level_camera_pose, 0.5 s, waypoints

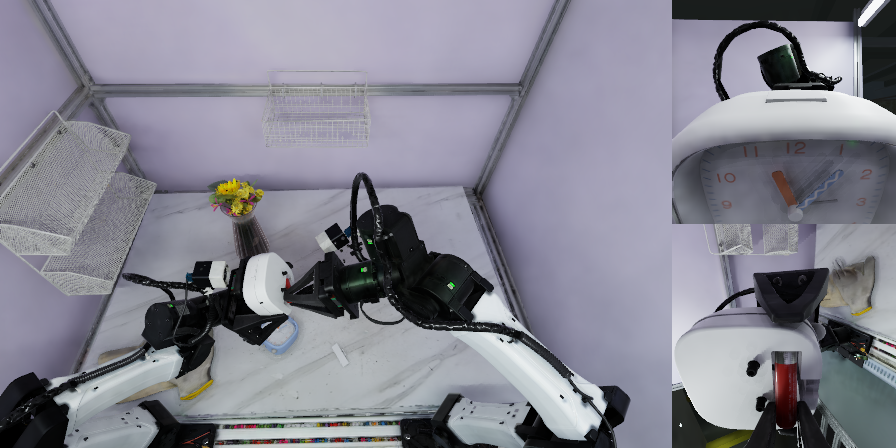R -62 502 259, -92 40 -2, 40 92 -2, 13. L -84 514 275, 90 -45 1, 1 0 -100, 90. Camera 889, 0 78 63, 100 -1 0
R485625315408540498540592498013 L479628319590455501501500400090

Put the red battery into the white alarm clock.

R484626315409540498540591498028 L479628319589455501501500400049
